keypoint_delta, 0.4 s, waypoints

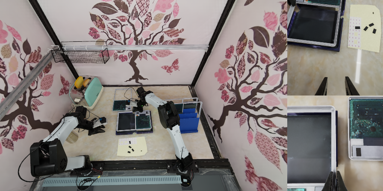R -92 841 535, -57 82 -6, -7 2 100, 6. L -292 780 344, 60 79 11, 20 -1 -98, 28. Camera 892, -1 77 64, 100 1 0

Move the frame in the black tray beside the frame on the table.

R500483498498500507499499496 L500500500501500495499500504
